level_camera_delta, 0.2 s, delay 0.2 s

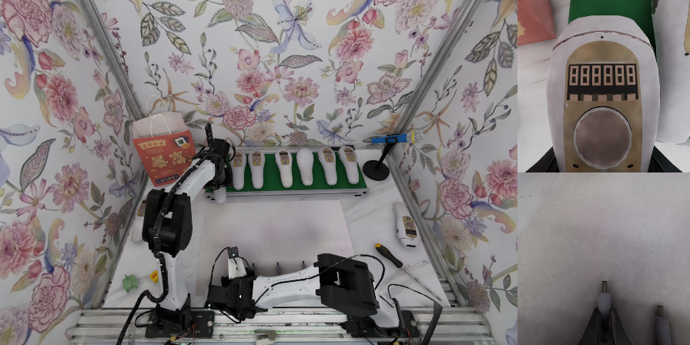R -78 848 289, -17 67 72, 97 -1 23, 9. L -161 776 603, -8 92 40, 99 2 14, 61. Camera 875, -1 76 64, 100 1 0

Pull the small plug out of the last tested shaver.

R502512497497499497491 L491495560500512498473
